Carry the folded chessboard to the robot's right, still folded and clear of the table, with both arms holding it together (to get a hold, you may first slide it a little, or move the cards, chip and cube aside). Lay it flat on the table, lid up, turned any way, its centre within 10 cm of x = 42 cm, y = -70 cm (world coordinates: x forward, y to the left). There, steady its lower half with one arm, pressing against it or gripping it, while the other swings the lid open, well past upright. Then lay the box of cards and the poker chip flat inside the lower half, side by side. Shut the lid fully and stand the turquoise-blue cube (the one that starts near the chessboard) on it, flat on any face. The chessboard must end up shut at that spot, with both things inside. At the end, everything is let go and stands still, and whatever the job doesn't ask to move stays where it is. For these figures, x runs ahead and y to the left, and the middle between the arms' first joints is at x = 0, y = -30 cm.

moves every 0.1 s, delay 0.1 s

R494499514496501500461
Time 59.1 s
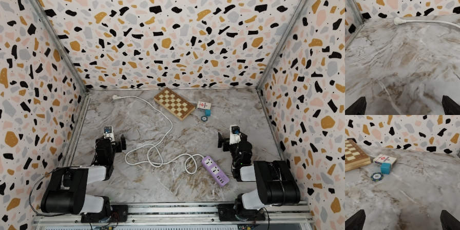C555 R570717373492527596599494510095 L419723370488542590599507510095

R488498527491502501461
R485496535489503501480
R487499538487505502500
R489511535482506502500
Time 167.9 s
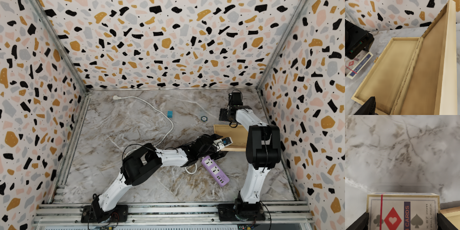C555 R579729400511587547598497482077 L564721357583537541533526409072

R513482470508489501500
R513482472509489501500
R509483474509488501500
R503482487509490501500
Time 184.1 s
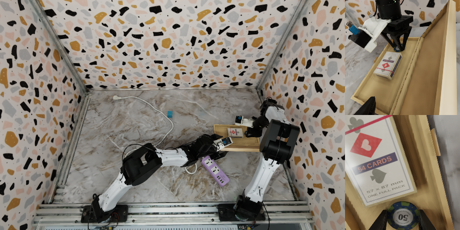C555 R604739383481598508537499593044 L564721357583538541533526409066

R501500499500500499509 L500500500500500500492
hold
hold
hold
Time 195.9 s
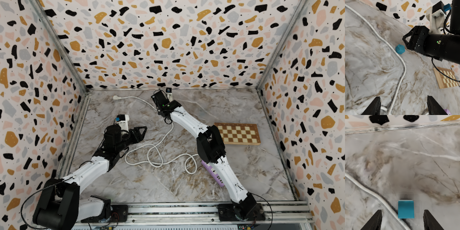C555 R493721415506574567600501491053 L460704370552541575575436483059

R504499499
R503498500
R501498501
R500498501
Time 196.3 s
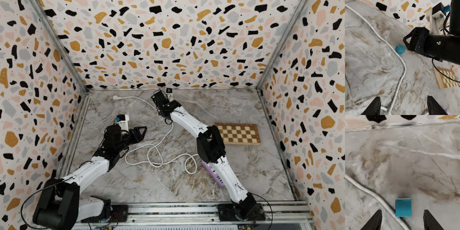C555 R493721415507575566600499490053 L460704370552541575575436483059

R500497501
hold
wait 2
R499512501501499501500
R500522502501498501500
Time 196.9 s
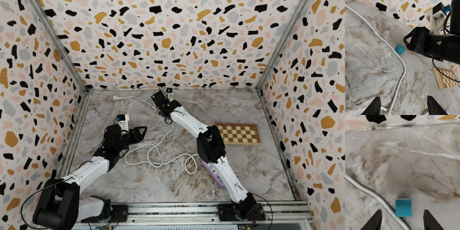C555 R493721415507574566600500490053 L460704370552540575575436483059

R500524502
R498516503501497501500
R495508507503497503500
R496511506502497502500
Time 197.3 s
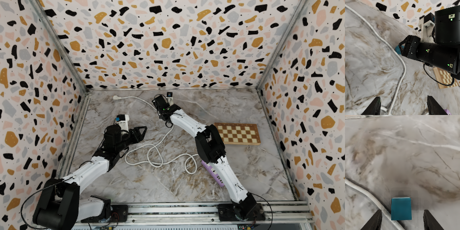C555 R494729415507575566600499490053 L460704370552540575575436483059

R499515503501497501500
R499515503
R500516502
R499514502
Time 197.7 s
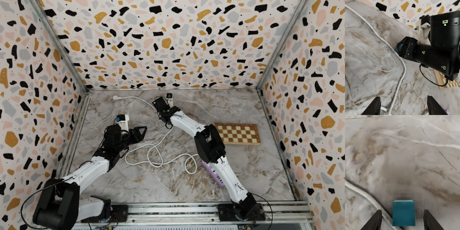C555 R493732415506574567600500491053 L460704370552540575575436483059

R500516502
R500518501
R500516501
R501515500
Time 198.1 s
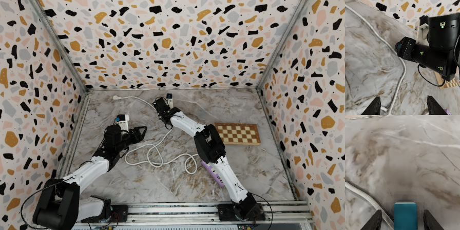C555 R493733416505573568600501491053 L460704370552540575575436483059

R502514499
R502513499
R502512499498498499500
R501511500
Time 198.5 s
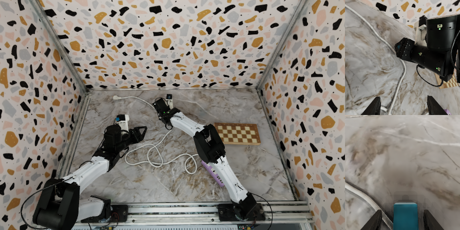C555 R493734416505573568600501491053 L460704370552540575575436483059

R501509500
R500508499
R500505499
R499502499
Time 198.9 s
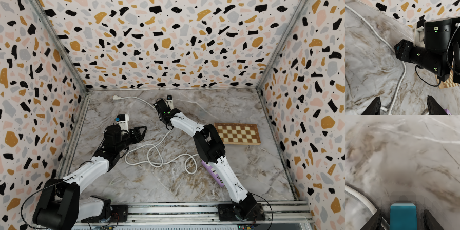C555 R494736415505574567600500493053 L460704370552540575575436483059

hold
hold
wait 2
R500499500500500500495
R500499500500500500495
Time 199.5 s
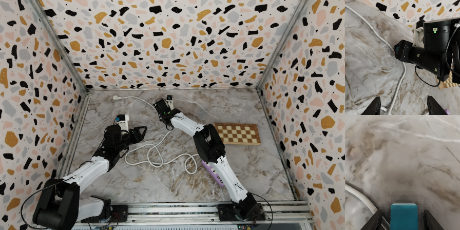C555 R493736415505574567600500493051 L460704370552540575575436483059

R500499500500500500492
R500499500500500500492
R500499500500500500492
R500499500500500500492
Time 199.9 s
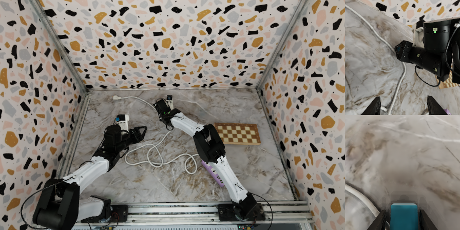C555 R493736415505574567600500493040 L460704370552540575575436483059

R500499500500500500492
R500500500500500500492
R500500500500500500492
R500499500500500500492
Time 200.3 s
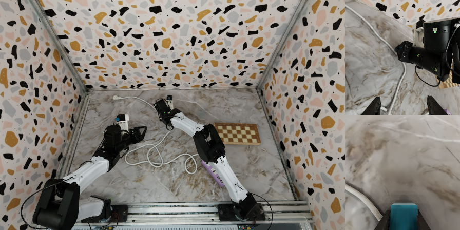C555 R493736415505574567600500493029 L460704370552540575575436483059

R500500500500500500492
R500500500500500500495
R500500500500500500495
R500480500500500500506
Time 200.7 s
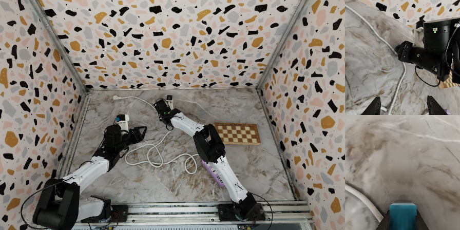C555 R493736415505574567600500493028 L460704370552540575575436483059

R500460499
R513448495500502501500
R526440491501503501500
R540452485501504501500
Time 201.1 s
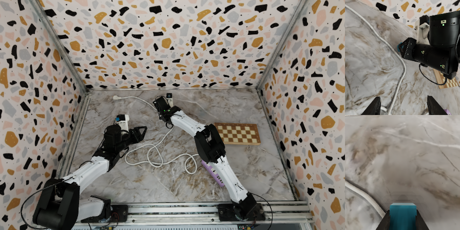C555 R495731414506576565600498493028 L460704370552540575575436483059

R546459485502505502500
R545468487503505503500
R528475494505504503500
R525477494506503503500
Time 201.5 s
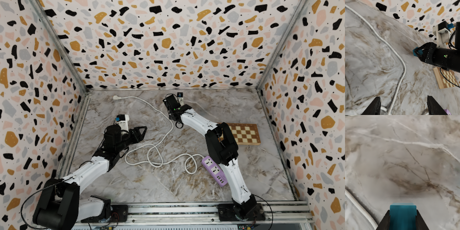C555 R512725409512577562599496486028 L460704370552540575575436483059

R527476493506503504500
R535475490506504503500
R527470497507503504500
R528469499508504504500
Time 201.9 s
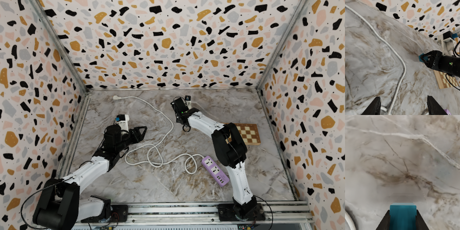C555 R522726404514578561598495483028 L460704370552540575575436483059

R529473496507503504500
R536477489506503503500
R528477494506503503500
R527475495507503503500
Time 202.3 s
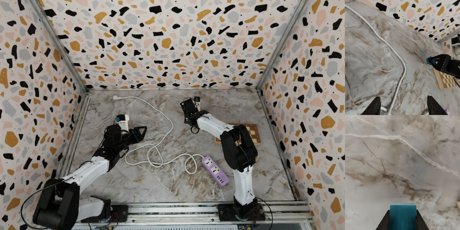C555 R534725400517578561597496478028 L460704370552540575575436483059

R528476495507503503500
R535479489506503503500
R528479494506503503500
R528478495506503503500
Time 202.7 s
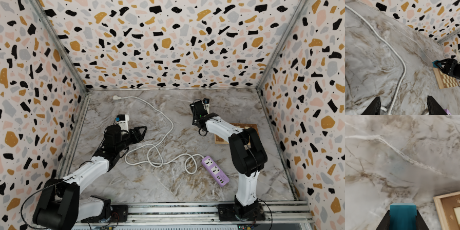C555 R545724397519577560596496473028 L460704370552540575575436483059

R528479494506502503500
R535481489505502502500
R529481493505502502500
R529480494506502502500
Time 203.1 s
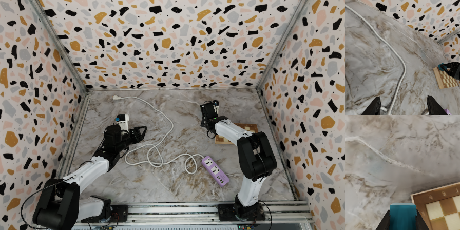C555 R556723393522577560595497469028 L460704370552540575575436483059

R529481493506502502500
R535483489505503501500
R528482493506502501500
R528482494506502501500
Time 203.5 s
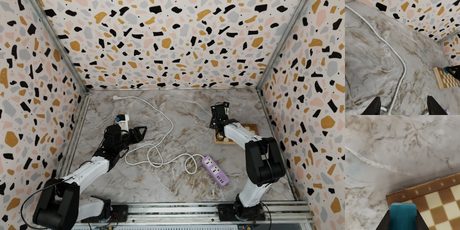C555 R567722389524577559594498465028 L460704370552540575575436483059

R529483492506501501500
R535484489505502501500
R528483493505502501500
R527486494506501501500
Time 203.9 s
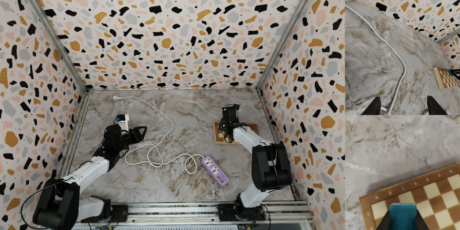C555 R578721385527577558592498460028 L460704370552540575575436483059

R526491494506501500500
R527494491505501500500
R522491495505501500500
R509494501506499500500
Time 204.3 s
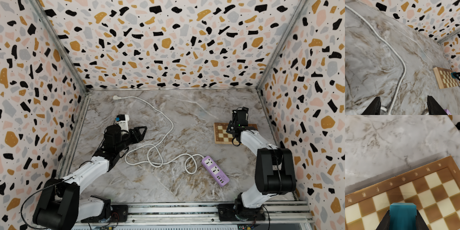C555 R588724382529578556590498457028 L460704370552540575575436483059

R501498505507498500500
R499502505506498500500
R499503505505498500500
R500503506505499500500
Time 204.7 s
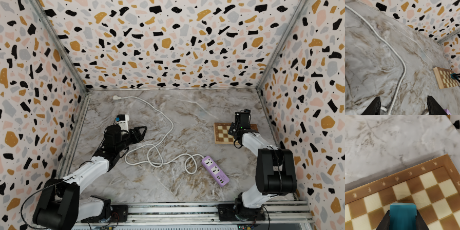C555 R588726382528576558591499459028 L460704370552540575575436483059

R500503505504499500500
R500503504504500500500
R500502504504500500500
R500503504503500501500
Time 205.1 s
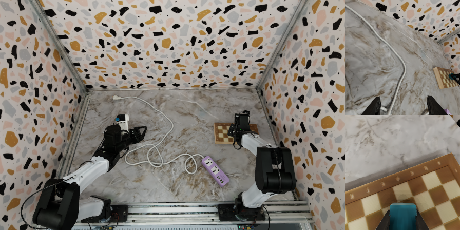C555 R588728382528576559591499459028 L460704370552540575575436483059

R500504504503500501500
R500501504503500500500
R500500502
hold
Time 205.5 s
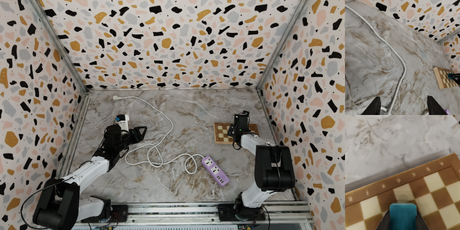C555 R588729383527575560591500459028 L460704370552540575575436483059

hold
hold
R500500500501500500528
R500500500501500500528
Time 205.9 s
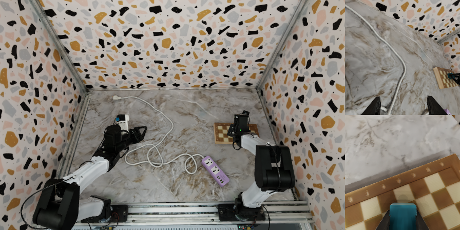C555 R588730383527575561591500459039 L460704370552540575575436483059

R500499500501500500516
R500498501
R500497501
R500497501
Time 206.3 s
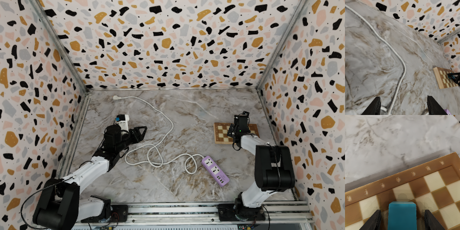C555 R588730383527575561591500459055 L460704370552540575575436483059

R500485500
R500471500
R500458499
R501446500503500500500
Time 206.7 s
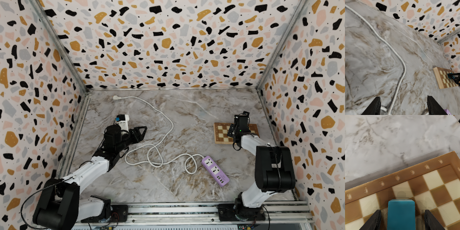C555 R588726382527575560591499459055 L460704370552540575575436483059

R501444491507500500500
R500449479509500500500
R500453469510500501500
R500457465511500501500
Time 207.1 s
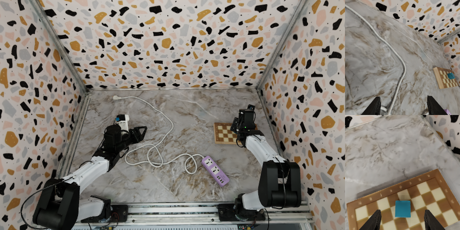C555 R588708379528567569591505459055 L460704370552540575575436483059

R500474475507500501500
R500489486
R499502494
R500506495497499501500
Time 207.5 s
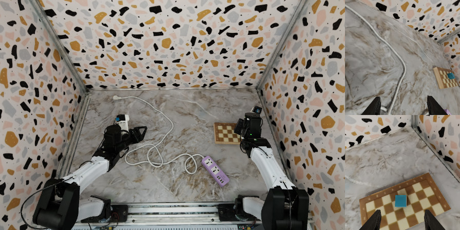C555 R588700374528561574591508459055 L460704370552540575575436483059

R500504496
R500503497
R499502498
hold
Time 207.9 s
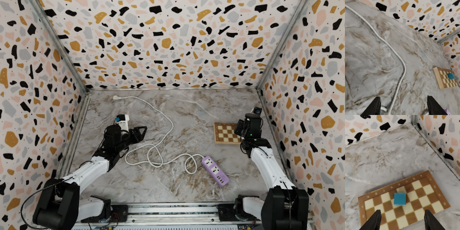C555 R588701373527562573591508460055 L460704370552540575575436483059

hold
hold
hold
R500498500
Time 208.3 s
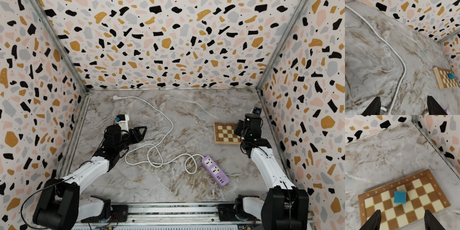C555 R588702373526563573591508460055 L460704370552540575575436483059

R500498500
hold
R500498500
hold
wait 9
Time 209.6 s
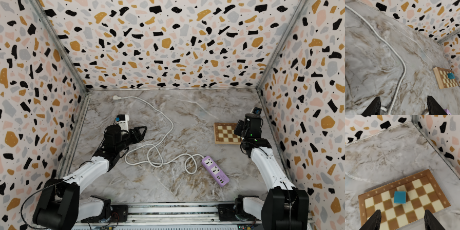C555 R588702373526563573591508460055 L460704370552540575575436483059

hold
hold
hold
hold
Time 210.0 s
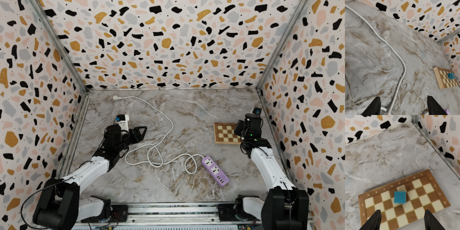C555 R588702373526563573591508460055 L460704370552540575575436483059

done
